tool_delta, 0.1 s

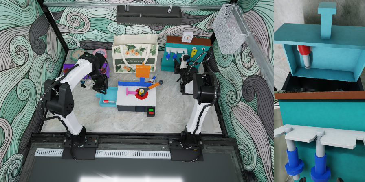R 289 768 703, -22 -2 98, 98 0 22, 36. L -184 789 475, 22 97 -11, 3 10 99, 41. Camera 931, 1 86 51, 100 -1 0

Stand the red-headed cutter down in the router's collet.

R500500500500500500501 L505481499508503496499
